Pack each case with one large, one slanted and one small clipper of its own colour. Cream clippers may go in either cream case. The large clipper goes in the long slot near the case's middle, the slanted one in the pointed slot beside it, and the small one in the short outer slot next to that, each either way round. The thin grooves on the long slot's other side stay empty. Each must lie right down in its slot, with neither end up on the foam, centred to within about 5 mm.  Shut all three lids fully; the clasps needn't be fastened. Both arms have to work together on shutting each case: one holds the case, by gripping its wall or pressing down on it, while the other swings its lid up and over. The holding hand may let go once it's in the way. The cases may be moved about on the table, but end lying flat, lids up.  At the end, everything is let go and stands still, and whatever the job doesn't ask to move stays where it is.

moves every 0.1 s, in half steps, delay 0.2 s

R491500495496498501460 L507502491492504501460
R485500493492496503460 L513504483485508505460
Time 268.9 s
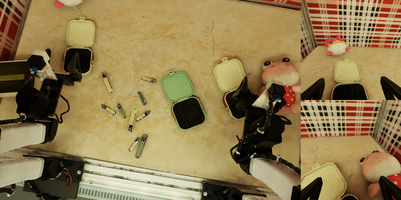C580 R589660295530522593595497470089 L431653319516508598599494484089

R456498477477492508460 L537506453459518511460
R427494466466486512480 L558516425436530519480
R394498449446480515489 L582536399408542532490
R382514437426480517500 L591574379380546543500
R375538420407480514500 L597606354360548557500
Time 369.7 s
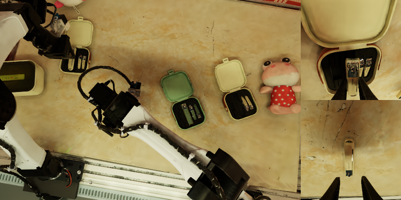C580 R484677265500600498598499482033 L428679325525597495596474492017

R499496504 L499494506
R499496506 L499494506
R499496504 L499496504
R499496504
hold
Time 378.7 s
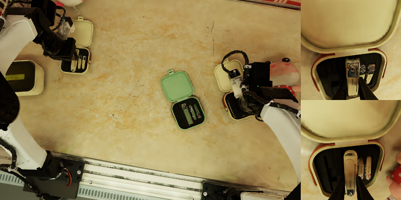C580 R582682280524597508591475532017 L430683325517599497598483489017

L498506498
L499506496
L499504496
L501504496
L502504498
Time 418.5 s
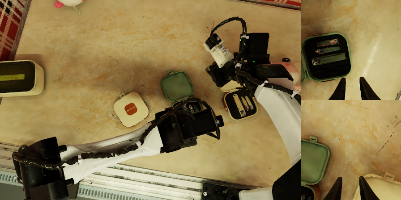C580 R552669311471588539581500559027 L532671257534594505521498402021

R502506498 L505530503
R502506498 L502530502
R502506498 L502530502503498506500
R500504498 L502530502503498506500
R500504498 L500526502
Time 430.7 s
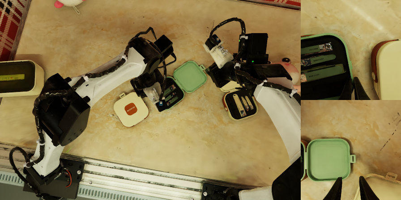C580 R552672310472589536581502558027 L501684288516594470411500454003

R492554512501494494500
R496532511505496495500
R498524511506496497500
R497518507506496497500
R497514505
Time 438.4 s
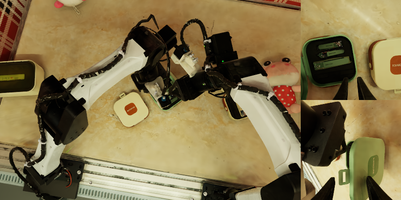C580 R520660290444583503571546553049 L503674290515594469411499454014

R481516507526504483506 L434412420509500492500
R479520510528506483500 L438406423516500485500
R482530515531508480500 L450414435519500482500
R483534519533508480500 L460426444519500482500
R484538527535510480500 L484442468518502485500
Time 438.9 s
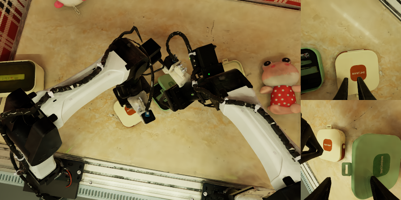C580 R514663284447585503571543555061 L489668275508592462412489454014

R487538533537510479500 L498452486516502487500
R490538538539510479500 L511456502514502487500
R493536542539510481500 L511458504514500487500
R498530549540510483500 L509458505514500487500
R503528552538510485500 L509456505514502487500
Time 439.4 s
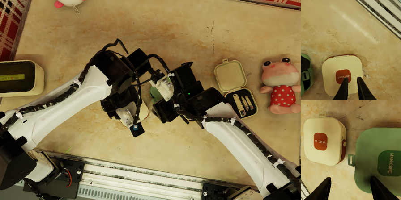C580 R508674277458590507574530560061 L482664267510593464412492453014

R505522554532512488500 L509454505514502487500
R507518554527510491500 L511452506514502487500
R509514551523510494500 L509456507512502488500
R512514545521508494500 L509466507511502492500
R511514541519508493500 L505480505505500495500
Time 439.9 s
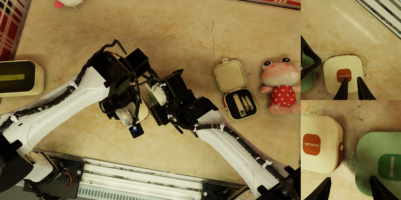C580 R507678278462591516576521561061 L482662267513593467412495453014

R513512540517508493500 L500492502
R513512538517508493500
R512512536517508493500
R512512534515506493500
R511510527511506494500
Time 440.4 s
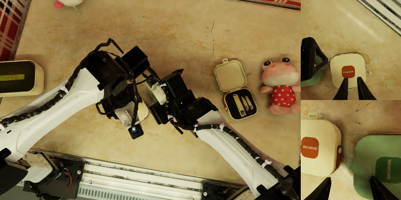C580 R507679279462591518577520561061 L484659268516594470411500454014

R509510519505504495500
R507508507
R506508499
R505508495
R505508495
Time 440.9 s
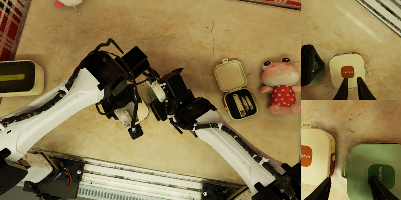C580 R507679283464590525578514561061 L483659268515594470411499454014

R505508495
R505508495
R505506495
R505506495
R505506495
R505508495
R505506495
R507498495497502496500
R511488494497506496500
R531466489495522495460
R550446485495540493460
R585442475491570493479 L508502497500498500512
R605436474495594497500 L513502494500496500512
R634446475495622497500 L536506484498486498507
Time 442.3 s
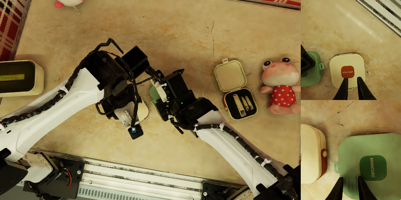C580 R511680283471592526583511554023 L483659268515594470411499454014

R652456474493640495500 L558510472498478498500
R661466470489652496500 L594514457495466495500
R667470465489658498500 L621520447493452493500
R667470459488660502500 L644526439490440490500
R665470454489660504500 L659532434486432488500
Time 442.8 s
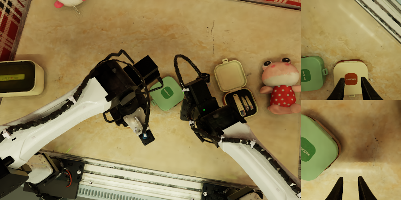C580 R539675277502596528597505476022 L491659263518594472416499446025

R650468454491650508500 L667536435486426488500
R631466459495638507500 L672534436485424486500
R597466473499610508500 L677530441489422484500
R570472484503586508500 L680522447493422483500
R537492490503554506500 L669520457497424482500
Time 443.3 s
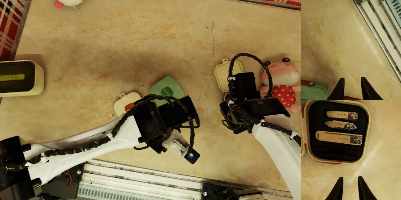C580 R572675269519598505535498406022 L518664246529592475439498421025

R513508496503532506500 L658520463497428482500
R498506500505516505500 L626518476499440484500
R494504503507510505500 L604516488500450486500
R493494505507504505500 L571512502502462487500
R491490510507504505500 L552508507502474489500
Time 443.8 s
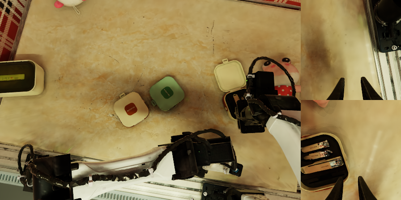C580 R580677266519598497505496400022 L544667234542590485470498405025

R491488510507502505500 L536508508503482491500
R493486507507502505500 L532508507503490491500
R493484507507502505500 L527510505503494493500
R493484507507502505500 L527512503503496493500
R493484507507502505500 L527512503505496493500
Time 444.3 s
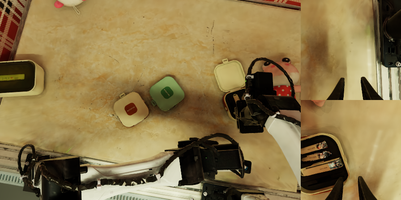C580 R580678266519598497503496400022 L549667234545589491483498402025

R495484507507500503500 L523514502505496493500
R497484507506500501500 L520512501503498493500
R499486504 L514506502
R500492502 L509502503
R500496502
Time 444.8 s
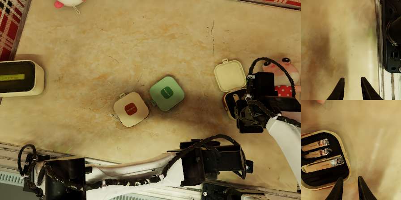C580 R579677267517599499503499400022 L551668234547588492484500401025

L498504500
L496506501
L494506501
L494506499
L494506499
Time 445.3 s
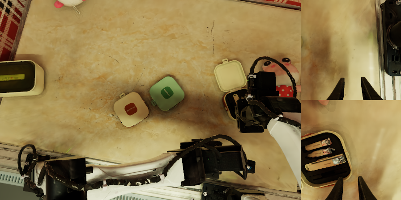C580 R579676267517599500503500400022 L553668234549587493484501401025

L494506499
L496504501
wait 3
R498506500
R498512500
R496522499
R496534499
R497540496
R497542494
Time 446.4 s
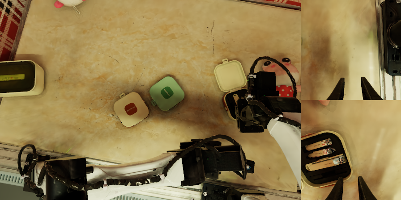C580 R579677268517599501503500400022 L552669234548587493484501401025

R497538496
R496538499
R495534497
R495530495
R495524495
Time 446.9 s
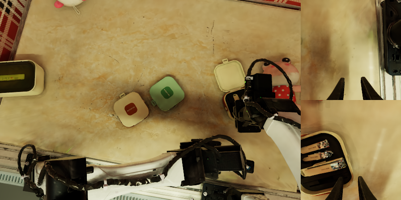C580 R579681268517598501502500400022 L552669234548588493484500401025

R495520495
R497520492
R496520490
R496520490
R496516490
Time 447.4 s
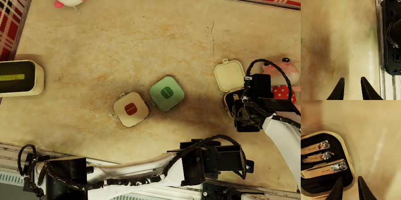C580 R579682268517598502502501400022 L552669234548588493484500401025

R497508496
hold
hold
R500500500500500500478
R500500500500500500478
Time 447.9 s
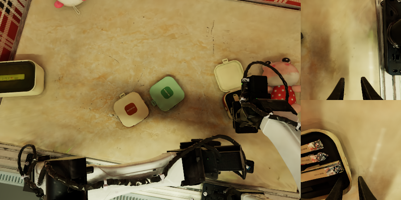C580 R579684267517598500502499400022 L552669234548588493484500401025

R500492498498500500492
R500482498
R500466498
R500450498
R500444502
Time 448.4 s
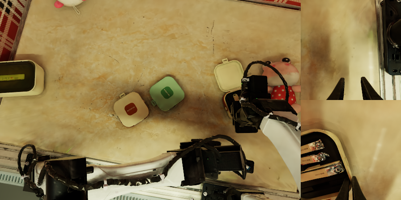C580 R579684267517598499502499400004 L552669234548588493484500401025

R499442508
R502450510508496501497
R502458510508494501497
R506466509508484501497
R510470509508474501497
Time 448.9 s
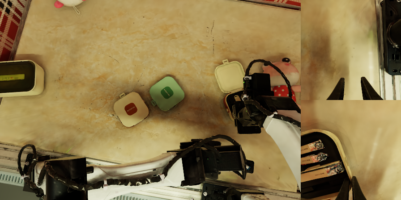C580 R578680265517598496502495400004 L552669234548588493484500401025

R514472508510458500497
R517474505508444501497
R525478506508426501497
R528478511509410503497
R528476520511394502497
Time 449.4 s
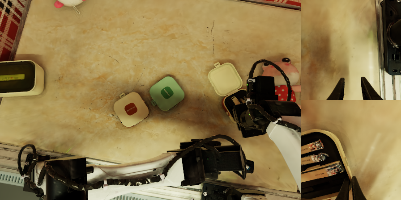C580 R580678264516599498523495403004 L552669234548588493484500401025

R525474530513380502497
R521474541513372502497
R519474550513366502497
R510474557513364504497
R503474566515362504497
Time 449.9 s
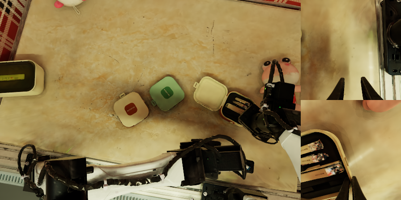C580 R585677263511599505575496434004 L552669234548588493484500401025

R493474578515362506497
R485476580515362506497
R475478577515364506497
R468478572514366508497
R458480562512372508497
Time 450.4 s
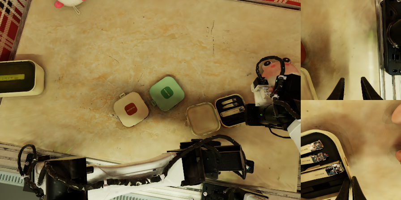C580 R586677272501600510600499506004 L552669234548588493484500401025

R449482555510378509497
R444484542508392509497
R447484533506406509497
R455488524504426511497
R461492519504440511497
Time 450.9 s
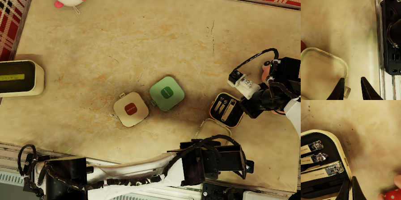C580 R580677282493599509571499570004 L552669234548588493484500401025

R470502513504458511497
R473508511504470510497
R479506510504480510497
R484504511506488509497
R485500509504492510497
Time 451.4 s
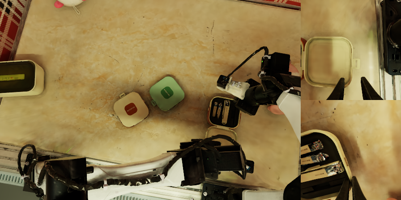C580 R576680284490599505548501588004 L552669234548588493484500401025

R487498504504494510497
R484496503502496510497
R484494503502496510497
R484494503502496510497
R486494502502496510497
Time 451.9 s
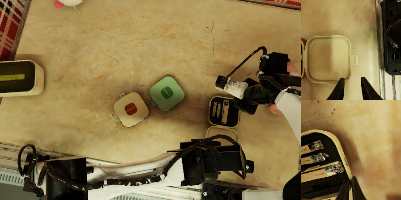C580 R576681285490599506545499589004 L552669234548588493484500401025

R488494502502496510497
R490494502501498508497
R494496501
R498496500
R502496500
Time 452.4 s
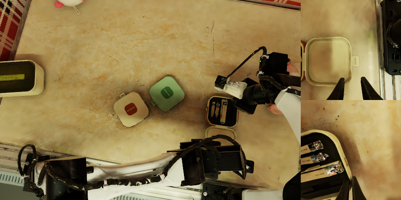C580 R574681285486599507544500590004 L552669234548588493484500401025

R504496499
R504496499
R502496502
R502496502
R503496504
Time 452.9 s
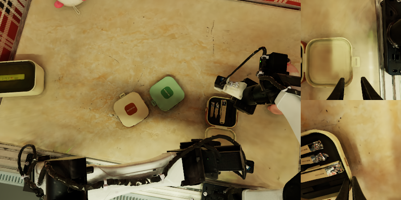C580 R574680285484599506543501590004 L552669234548588493484500401025

R503498504
R501498504
hold
R500502502
R502506502
R502516502
R500526502
R500530500
R499532496
R501528492
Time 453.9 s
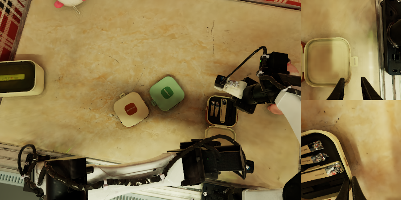C580 R574680285485599507543500590004 L552669234548588493484500401025

R501522492
R499518492
R499518492
R498518490
R500518490
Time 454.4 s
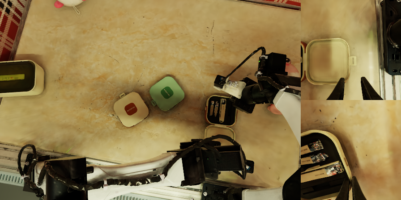C580 R574682286485599508543499590004 L552669234548588493484500401025

R498516490
R499508496
hold
hold
R500504498
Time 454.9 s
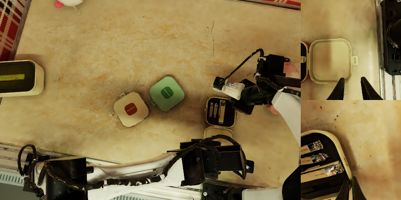C580 R574684285485599507543501590004 L552669234548588493484500401026

hold
R500504498
R501504496
R501504496
R499504496
R499504496
R499504496
R499504496 L502508502499498496500
R499504496 L507516503499498492500
R501504496 L509538505498496486500
R501504496 L509554505497496484500
R501504496 L511552502498496486500
R499504496 L517536505500496486500
R499504496 L519524507500498488500
R499504496 L513526506499498492500
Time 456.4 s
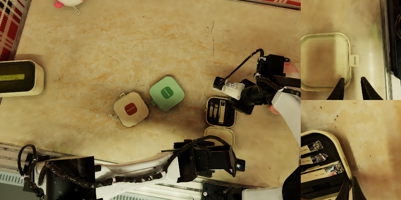C580 R574684285485599507543501590004 L552678233551586492485500401026

R501504496 L505524505
R501504496 L501522504
R499504496 L498516502
R499504496 L498512502
R499504496 L496512503
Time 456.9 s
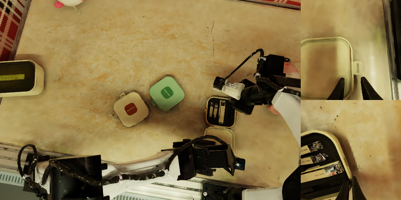C580 R574684285485599507543501590004 L554680234554584493485501401026

R501504496 L494512503
R501504496 L494514503
R501504496 L494512503
R499504496 L498508500
R499504496
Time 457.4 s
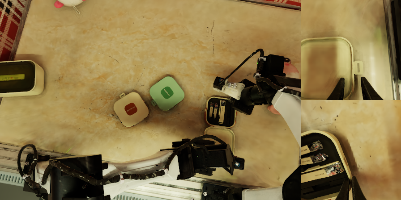C580 R574684285485599507543501590004 L554681234555584492485501401026

R499504496
R501504496
R501504496
R501504496
R499504496
R499504496 L498500500500500500495
R499504496 L498500500500500500495
R501504496 L500500498500500500495
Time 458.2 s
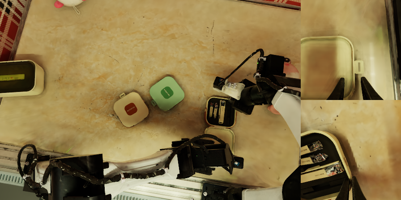C580 R574684285485599507543501590004 L554682234555583492486500401026

R501504496 L502498500500500500495
R499504496 L502496500500500500495
R499504496 L502496500500500500495
R499504496 L502496500500500500495
R501504496 L502496500500500500495
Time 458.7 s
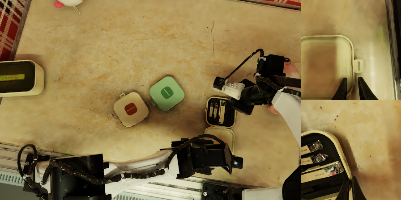C580 R574684285485599507543501590004 L553682234554584492486500401016

R501504496 L502496500500500500495
R501504496 L502496500500500500495
R499504496 L502496500500500500495
R499504496 L502496500500500500495
R499504496 L500498502
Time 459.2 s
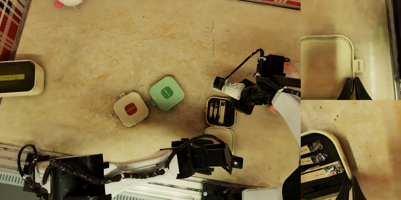C580 R574684285485599507543501590004 L553682234554584492486500401005

R501504496
R501504496
R501504496 L500496502502500500509
R499504496 L500486498
R499504496 L501474496
R501504496 L503446506
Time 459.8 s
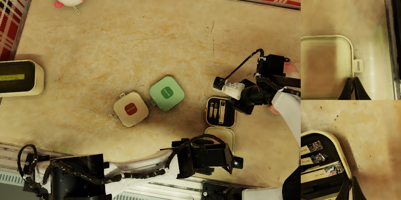C580 R574684285484599507543501590004 L554682234554584492486500401004

R501504496 L503422518
R501504496 L506404534
R501504496 L507394541503502493500
R501504496 L506400548503500491500
R501504496 L507410552506500489500
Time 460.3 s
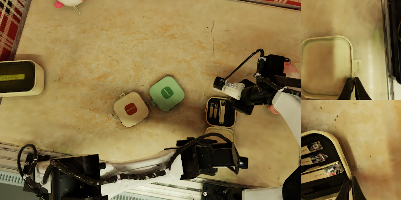C580 R574684285484599507544501590004 L554676234551586490485497401005

R501504496 L508428545508498488500
R501504496 L507440541510496488500
R501504496 L506450537510496488500
R501504496 L506454535510496488500
R501504496 L506454535510496488500
